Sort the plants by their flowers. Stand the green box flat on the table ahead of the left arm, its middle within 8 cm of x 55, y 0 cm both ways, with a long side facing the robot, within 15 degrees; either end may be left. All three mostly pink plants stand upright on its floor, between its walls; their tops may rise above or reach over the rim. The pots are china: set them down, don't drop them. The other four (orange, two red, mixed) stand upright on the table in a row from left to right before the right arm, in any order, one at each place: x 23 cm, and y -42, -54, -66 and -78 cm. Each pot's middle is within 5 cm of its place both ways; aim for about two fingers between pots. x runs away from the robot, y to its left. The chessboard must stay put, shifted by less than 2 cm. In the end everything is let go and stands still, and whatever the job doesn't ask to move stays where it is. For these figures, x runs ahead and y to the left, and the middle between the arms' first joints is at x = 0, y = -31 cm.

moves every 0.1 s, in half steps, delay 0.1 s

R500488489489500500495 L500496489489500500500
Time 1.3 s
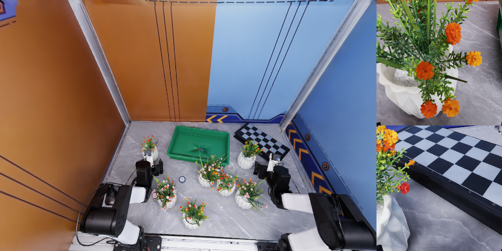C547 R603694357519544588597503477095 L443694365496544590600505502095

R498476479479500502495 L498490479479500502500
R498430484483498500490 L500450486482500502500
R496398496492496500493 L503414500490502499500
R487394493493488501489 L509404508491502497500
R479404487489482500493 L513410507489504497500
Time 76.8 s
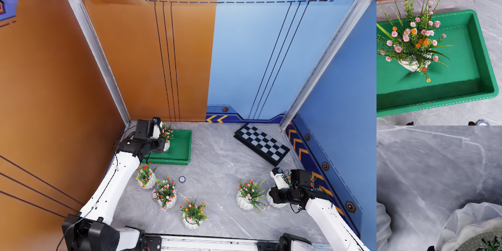C547 R598697318488592538599509508012 L461649363516575564597499477043

R499496504
R500496503
R501496504
R499496504
R499498504
R500498503
R501498504503500500521
R501498501503500500521
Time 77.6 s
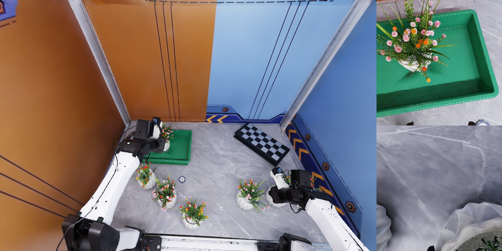C547 R598697319488591540599509508015 L461649363516575564597499477043

R500498500500500500517
R499500496
R499500496
R500502494
R497486483492500503500 L522504486500502500500
R493470470484500504500 L546508473499504499500
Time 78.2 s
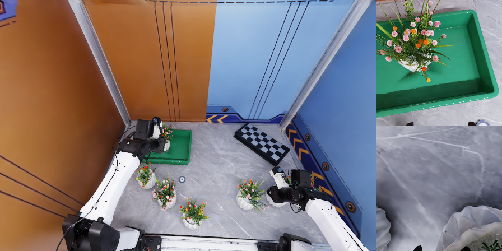C547 R598697319488591540599509509032 L462649363516575564597499477043

R493440476489500503500 L560512464499506499500
R497416486493502501500 L555510461499506499500
R498420490 L538504467
R501422490496504501500 L535502470501502499500
R504424490496506501500 L536504468501502499500
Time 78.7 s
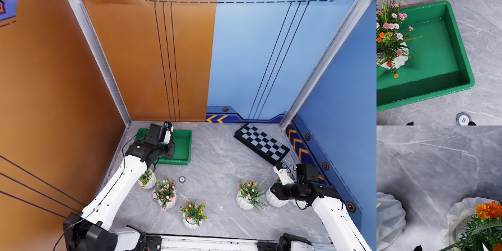C547 R597683318488591539599510509032 L475652356522577560595497469043

R507422493497506500500 L538506470501502499500
R516418501501512499500 L541506470501502499500
R521422507504516499500 L544504470501502499500
R524434507503518500500 L538502473503502497500
R533438512506522497500 L542504471503504497500
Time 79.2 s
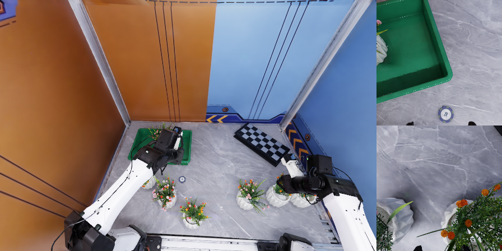C547 R600666321490589544600508505032 L486654350526578557593496462043

R541436518507526496500 L548506468501504499500
R536452515506522497500 L538502476
R545454519508526494506 L542502474503502497500
R553456521511530494506 L548506474503502497500
R567450529515538490506 L559512468501506499500
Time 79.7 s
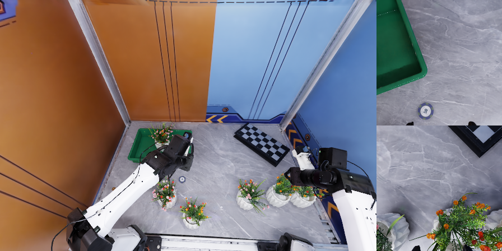C547 R608656324499586551599506490038 L498655342532577555589495455043

R575446537521542487500 L569518464499508499500
R584450543524546484500 L568522468497506500500
R590454546527550484500 L566520470500506500500
R585466542524546484506 L568512471501506499500
R580474539521542484506 L570504471503506497500
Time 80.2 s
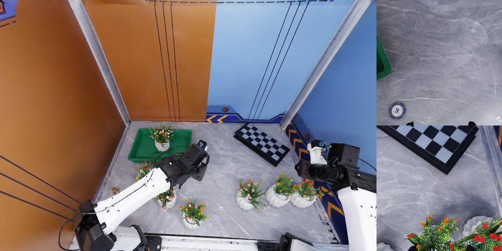C547 R620650330518579558595502468044 L512660333536580548584495446043

R557482528514530489500 L572502472501506496500
R540490519510520493500 L575500472503506494500
R526494511506514494500 L575500472503506494500
R520496508504510496500 L575500472503506494500
R516498507503508497500 L575502472501506496500
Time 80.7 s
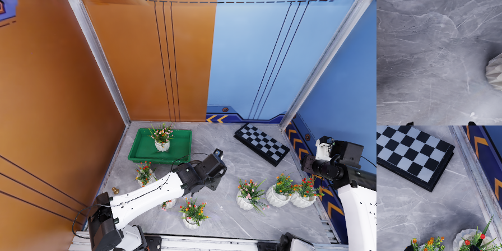C547 R624648332525576559592500461046 L526662325541580543579493439043

R514498508503508497500 L575502472501506496500
R513500507503506497500 L575504470501508496500
R510500504 L575504470501508496500
R504500501 L575506470501508496500
L577508469501508496500
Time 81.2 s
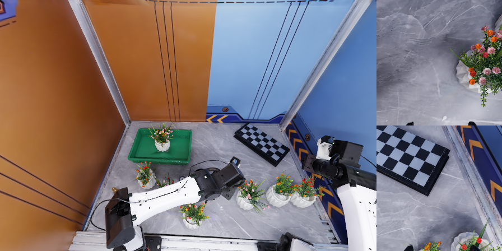C547 R626648333528575560591500458046 L543665316546581537572491431043

L576512468501508496500
L576516468501508496500
L575520470501508496500
L572520472501508496500
L552514484501504496500
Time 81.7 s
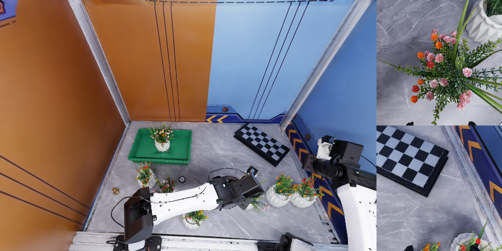C547 R626648333528575560591500458046 L556670308549581533566491426043

L544516490503502494500
L537516491501502493500
L538520493501502493500
L535520490
L527514493
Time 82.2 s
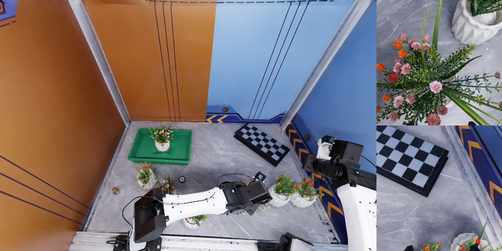C547 R626648333528575560591500458046 L562675306551580531564490423043

L518512496
L511510500501498499500
L508514500
L506522500
L504526499500500503500
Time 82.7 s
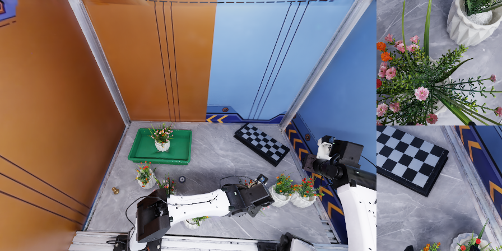C547 R626648333528575560591500458046 L564676305552580531563489423043

L501528499
L499528499
L499526499
L499522499
L499520499
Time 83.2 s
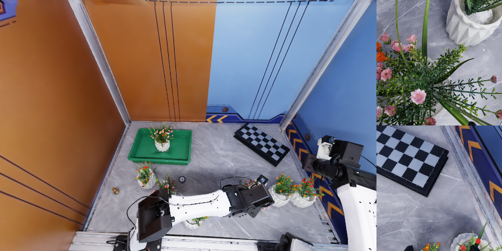C547 R626648333528575560591500458046 L564677305552580531563489423043

L499520499
L499520499
L499518499
L497512500
hold
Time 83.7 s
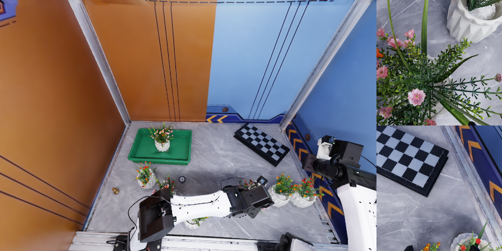C547 R626648333528575560591500458046 L564680305550581531563490423043

hold
L501496501
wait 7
L501516496493500510500
L503534491486502520500
L515548493480504526500
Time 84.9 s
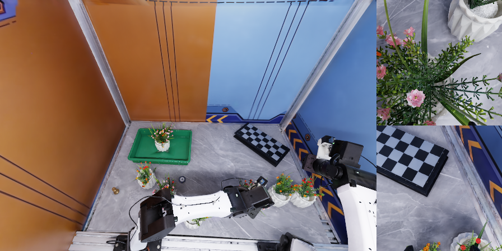C547 R626648333528575560591500458046 L565681305548582531564491424043

L523556491475504529500
L525552494478504523500
L523544497482504516500
L513534501486502511500
L507530504490500507500
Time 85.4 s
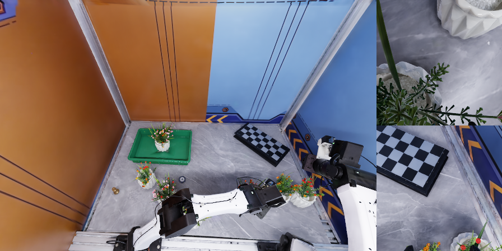C547 R626648333528575560591500458046 L574690304540589522563491423043

L503526508492500506500
L500526508493500504500
L502522510493500501500
L500514508493500501500
L499512507494500500500
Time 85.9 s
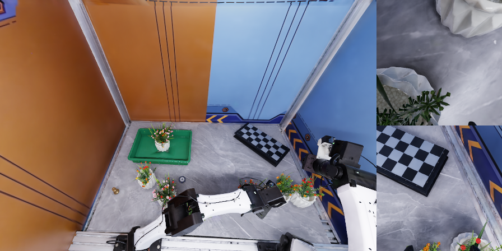C547 R626648333528575560591500458046 L574694305538590521563492423043

L499514507
L499518507494500500500
L497520506494500503500
L494522506494500503500
L493520504494500503500
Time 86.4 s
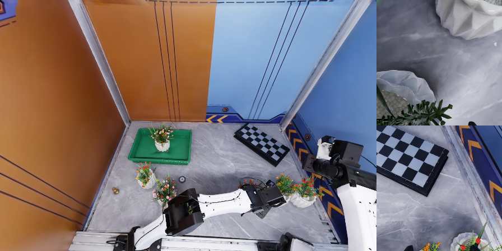C547 R626648333528575560591500458046 L575695305538590521563492423043

L494512506494500503500
L494512506494500503500
L493512504494500503489
L493508504496500501489
L496506499496500501493
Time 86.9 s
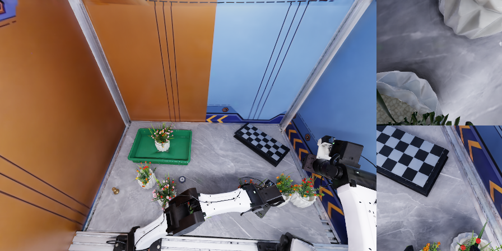C547 R626648333528575560591500458046 L575696306538590520564490424033

L496506496
L496506496
L496506496
L496506499500500503468
L496506499500500503468
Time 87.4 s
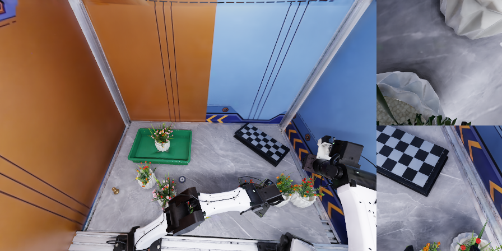C547 R626648333528575560591500458046 L575696306538590520564490423013

L496506499500500503488
L496506496500502503490
L494506497500502503490
L496506496500502503490
L496506496
L494506497
L494506497
L494506497
L496506496
L494506497
L494506497
L496506496
L489488494499502507490
L479468493497502511490
L473440505497502506490
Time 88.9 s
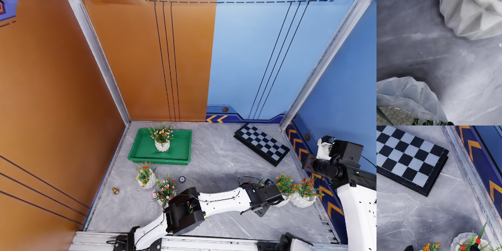C547 R626648333528575560591500458046 L574696306536591519564490424010

L475414517501500496490
L465406536504498490490
L448396547506496486490
L437392556507496484490
L443388559510498479490
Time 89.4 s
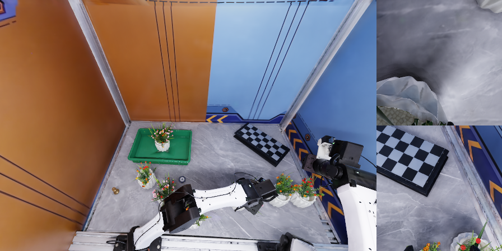C547 R626648333528575560591500458046 L562694309527595515566493425010

L451390556511498477490
L454396553512500476490
L458402554512500476490
L457406556512500476490
L458406560515500476490
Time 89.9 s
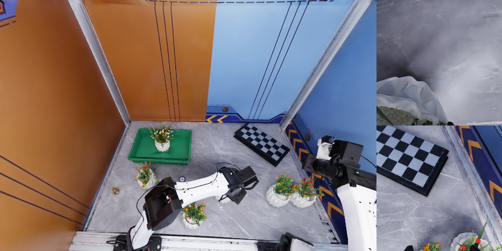C547 R626648333528575560591500458046 L546689317526596514568492427010

L458406563515500476490
L460406564515500476490
L458408566515500476490
L455412566517500477490
L455414566517502480490
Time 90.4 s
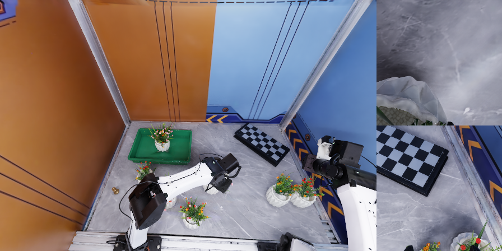C547 R626648333528575560591500458046 L532685327527595515571491430010

L457416567517502480490
L457416567515502481490
L453420566517502483490
L450420566515502484490
L453420566515502484490
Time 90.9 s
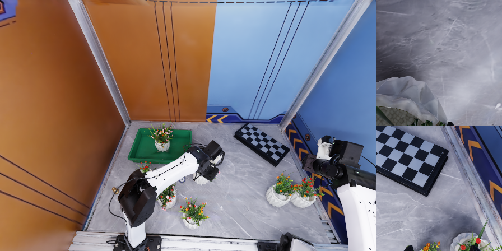C547 R626648333528575560591500458046 L519682339528595516573490433010

L453418568517502486490
L457414573518502484490
L461408577520504483490
L464408582522504483490
L464416582520502486490
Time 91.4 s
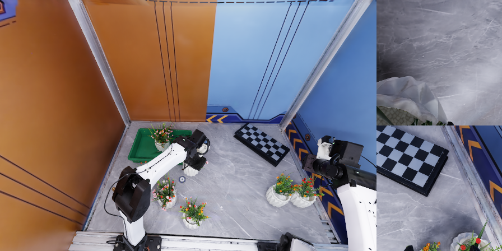C547 R626648333528575560591500458046 L507677350529594516575488435010

L466428584518502487490
L466438584515502490490
L467444585517502491490
L466446587518502490490
L470454588523502488490
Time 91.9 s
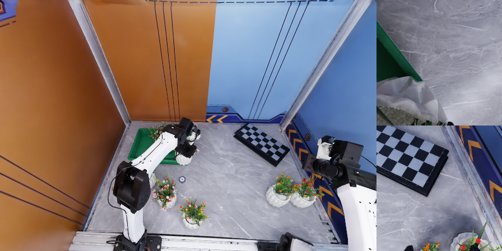C547 R626648333528575560591500458046 L497674364529594518577488438010

L471462589523502488490
L475480585524502490490
L483492586525502488490
L489506576527502487490
L496518569527502487490
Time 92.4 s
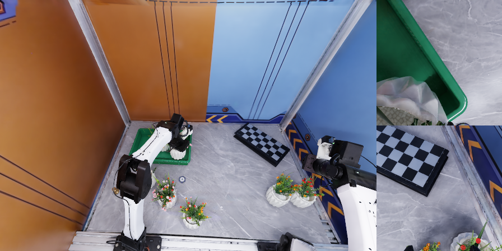C547 R626648333528575560591500458046 L489681375530594519579488440010

L501526554524502490490
L506518548523502491490
L510502547524502490490
L512490548524502490490
L510482547524502490490
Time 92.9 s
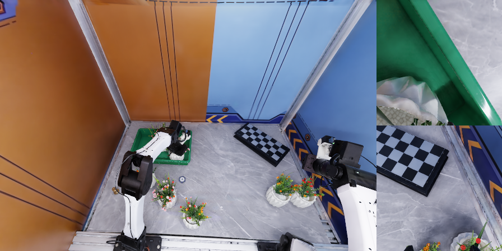C547 R626648333528575560591500458046 L487694376529594518579487440010

L509482542523502491490
L507482538520502491490
L506486531517502494490
L503490525514502494490
L503496523511502494490
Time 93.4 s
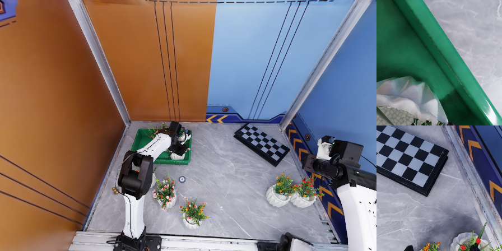C547 R626648333528575560591500458046 L488695378532592523578488439010

L502500518508500497490
L499504513507500499490
L499502510
L497502509
L499502507
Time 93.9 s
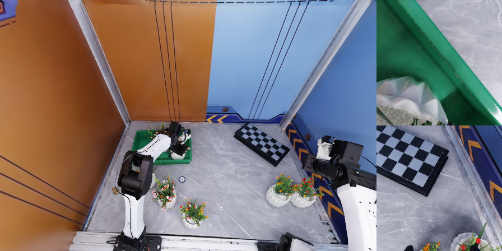C547 R626648333528575560591500458046 L488695380533591525578489438010

L497502506
L497502506
L496502504
L497502506
L496502504
L496502504503500500521
L497502506503500500521
L497500506503500500517
L500488514
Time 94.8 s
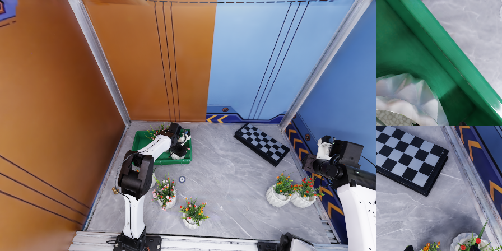C547 R626648333528575560591500458046 L488697379533591524578488439030

L499488513
L500488511
L496474501499500501500
L494458489493500501500
L494420489493500501500
